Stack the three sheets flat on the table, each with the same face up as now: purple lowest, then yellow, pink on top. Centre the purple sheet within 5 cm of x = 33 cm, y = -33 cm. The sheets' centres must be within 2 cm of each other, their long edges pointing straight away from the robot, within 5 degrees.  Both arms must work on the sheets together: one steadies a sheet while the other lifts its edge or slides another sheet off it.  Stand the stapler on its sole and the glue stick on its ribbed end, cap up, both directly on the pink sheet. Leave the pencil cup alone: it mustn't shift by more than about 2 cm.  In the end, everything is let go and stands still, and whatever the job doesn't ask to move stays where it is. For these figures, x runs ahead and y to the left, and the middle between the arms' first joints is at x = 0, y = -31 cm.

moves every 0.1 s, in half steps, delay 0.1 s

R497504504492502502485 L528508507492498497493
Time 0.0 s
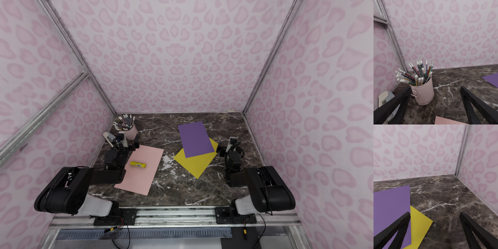C551 R565675354516519597599502483089 L411658359500497600600509501089

R492508506482504504485 L555516514482494495493
R490508511476506505491 L578524520477492493500
R491498513483506506500 L552516517481490493500
R494508510478508506484 L538522515477484493492
R494520505472510507485 L543530515472480493492
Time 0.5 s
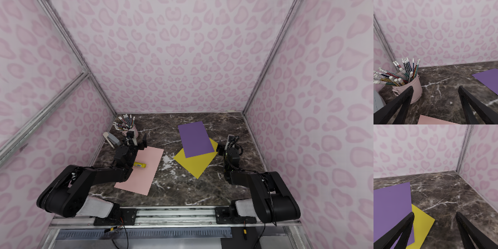C551 R564677356517530594598502482067 L424661362500507600600507500079

R491514509470510507492 L562530519470482492500
R494502510480508505500 L549526514477486493500
R496506506478510506486 L539540512473482495493
R495510503477510507486 L544552512467482496493
R492506506477510507492 L563546516466482494500
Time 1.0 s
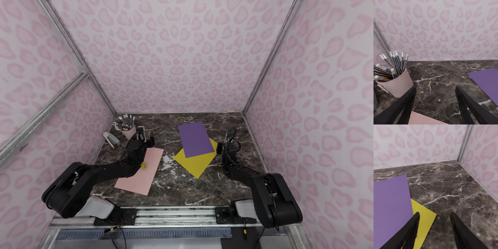C551 R562680357519546587598501478046 L437664366495520598600503505068

R494498507483508506500 L552534511473486495500
R497502504484508503490 L544540508471484496492
R496506502482508504490 L545550507468484498492
R494504505482508504494 L566548513467484496500
R494502507487508504500 L551540505472488498500
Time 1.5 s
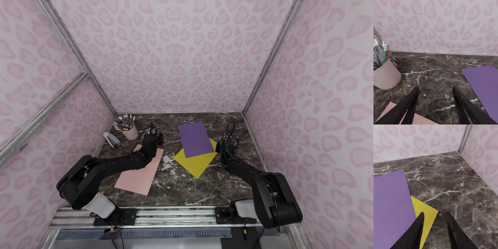C551 R560680358520555581597501476036 L452667370492535593600498509060

R495506504486508502490 L546542503472486498493
R495508504484508503490 L546546503469484499493
R494504507484508503495 L564546509468484498500
R494500507487506502500 L549540501473488499500
R495502504487506502491 L542544495471486500493
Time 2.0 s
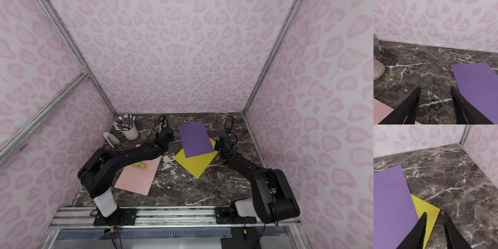C551 R559682359520563575596501473027 L467671374491548587599494513054

R495504503485506501490 L543548497468486502493
R494504507484508503494 L558544506468486502500
R494500507487508502500 L547540496472488502500
R497500504489506501500 L534542488473490504492
R497500499491504500500 L524542486474490506492
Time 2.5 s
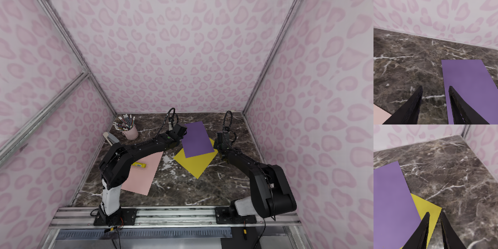C551 R558683360521569569596500471018 L478675377489559580598493519044

R498498501494504501500 L527538492476492505500
R498496505 L526536490479494503500
R496494506 L519534484479496503500
R498494505 L513532485482496504500
R498494505500502500500 L512528488485496505500
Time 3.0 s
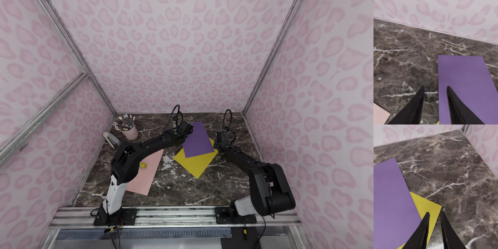C551 R558684359521571567595500470018 L484678378487565574597493523040

R498494505500504500500 L513526490487498504500
R498494505 L515526489487498504500
R499498503497502499500 L515526489487498504500
L510524489487498504500
L505522487489500505500
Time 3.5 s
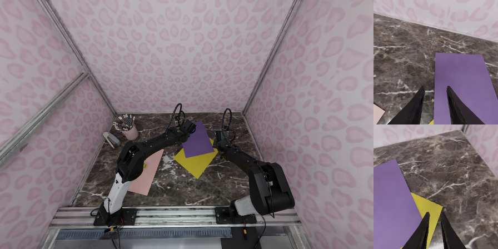C551 R557683360522572566595500469018 L487679379487569571596493525040

L498522486490500507500
L498520486492500506500
L498518487494500505500
L499518489494500505500
L500516491495500504500
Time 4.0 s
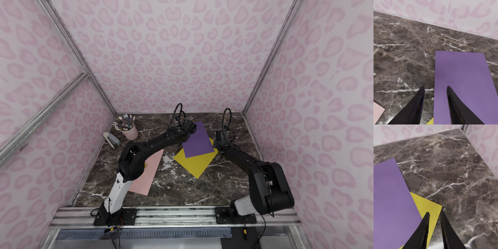C551 R558683360522572565595499469018 L487680378486570570597494525040

L499512494
L499504498
hold
hold
hold
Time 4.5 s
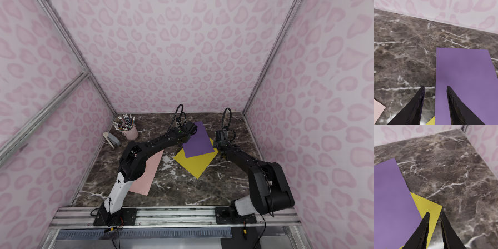C551 R558683360522572565595499469018 L487682377485572568597496525040

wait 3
R500526500 L505526496
R500554500 L510556489500502500500
R500560500 L511566486
R502568495 L510580484
R501560497 L512578488
R500550500507500501500 L507564492
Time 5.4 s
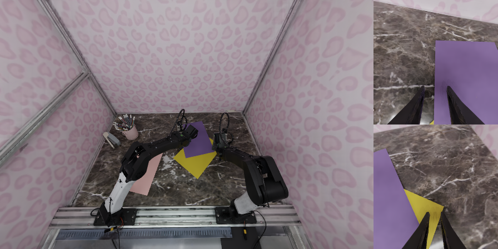C551 R558693360522574564595498469018 L489692375485572568597497524040

R502546499505500502500 L503554496
R500536500507500501500 L500546500
R500532500505500502500 L500542500
R501524497 L497532499503500501494
R501518493 L496524497501502502494
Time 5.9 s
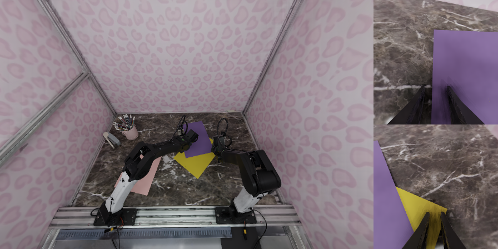C551 R557699362522572566595499469018 L490700375486572569597495524037

R502518486 L494518496499500503489
R503518483 L492520493499500503489
R503518483 L490520494498500505489
R503518483 L489520492498500505489
R503518483 L489518492496502506489
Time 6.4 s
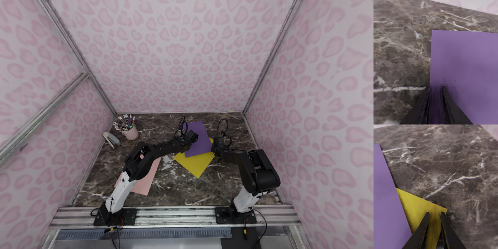C551 R557700362522570568595500468018 L490700376487570570597494525018

R501518484 L493518490495502504490
R502518486493500499500 L496518491495502503492
R502516486493498499500 L498516490494504501494
R502516486493500499500 L500516491492504502495
R500516487493498499500 L500516491492504502495
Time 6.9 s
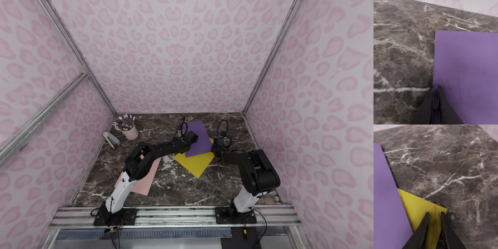C551 R557700362522569569595501468018 L489700376485568571596495526008

R500516487490498498500 L500516491492504502495
R500514487493500499500 L501498493492504502504
R501514488493498499500 L504486494493504499500
R501514488493500499500 L504476494493504499500
R501514488493500499500 L504476494493504499500
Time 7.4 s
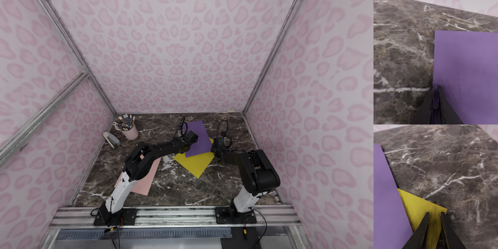C551 R557700362522569569595501468018 L489700376485569571597495525008

R499512489493500499500 L506468493494502501500
R501512488493500499500 L506462495
R502512490493500499500 L505456497
R502512490493500499500 L507452501
R502512490493500499500 L509448505
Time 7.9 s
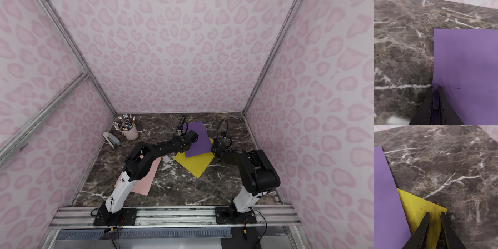C551 R557700362522569569595501468018 L490700374485573567597498524008

R502512490493500499500 L508442507507500497500
R502512490493500499500 L509440509509498496500
R502512490493500499500 L510442511511498495500
R502512490493500499500 L510440513513498494500
R502512490493500499500 L511440515512498492500
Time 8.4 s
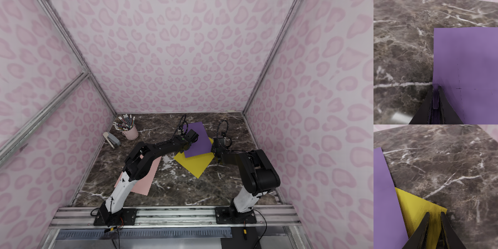C551 R557700362522569569595501468018 L489700373484574565597500523008

R502510490493500499500 L511440515512498492500
R502512490493500499500 L511440515512498492500
R502512490493500499500 L511444515513498494500
R500510491493500499500 L510446513512498492500
R500510491493500499500 L508454512511498495500
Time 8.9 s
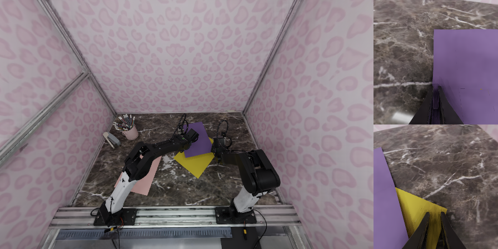C551 R557700362522569569595501468018 L490696374485574566597499523008

R502512490493500499500 L502470510507498497500
R502512490495500498500 L499490507
R502510490 L495504503
R502512490495500498500 L494508501
R502512490495500498500 L496508500
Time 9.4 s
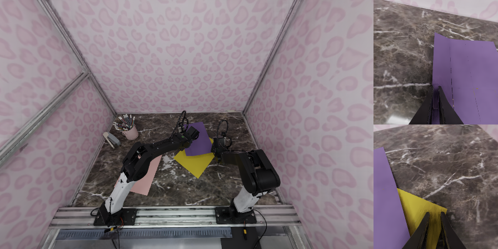C551 R557700362522569569595501468018 L491691375487572568597496523008

R502512490493500499500 L496510500
R502512490493500499500 L497510499
R502510490 L497510499
R502512490495500498500 L497510499
R502512490495500498500 L497510499
R502512490493500499500 L497510499
R502512490495500498500 L497510499
R502512490493500499500 L497508499
R502512490493500499500 L497508499
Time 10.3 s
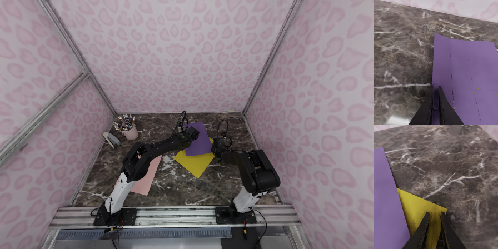C551 R557700362522569569595501468018 L491691375486572569597496524008

R502512490495500498500 L497506499
R502512490495500498500 L498506501
R502512490495500498500 L500506500
R502512490495500498500
R502512490493500499500
R502512490493500499500
R502512490495500498500
R502512490495500498500 L485502474500504500500
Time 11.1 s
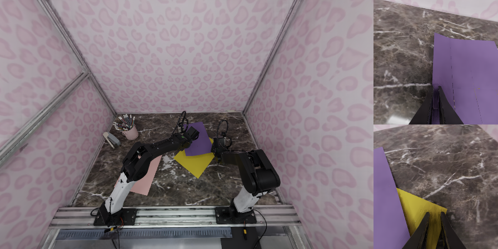C551 R557700362522569569595501468018 L491692375486572568597496524008

R502512490493500499500 L471500448500508500500
R502512490493500499500 L462492434500510500500
R502512490495500498500 L474458437507514492500
R502512490495500498500 L486442442512518488500
R502512490493500499500 L487452444510518489500
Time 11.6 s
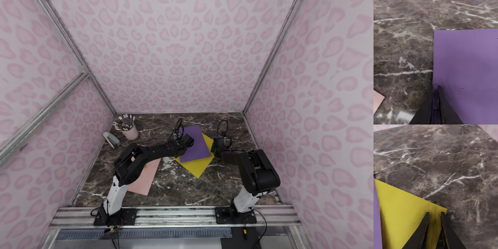C551 R557700362522569569595501468018 L480697362485573567598501520008

R502512490495500498500 L485462441508518489500
R502512490493500499500 L486470438506518488500
R502512490493500499500 L486472438504518489500
R502510490 L489480439504518489500
R502512490 L487488440506520488500
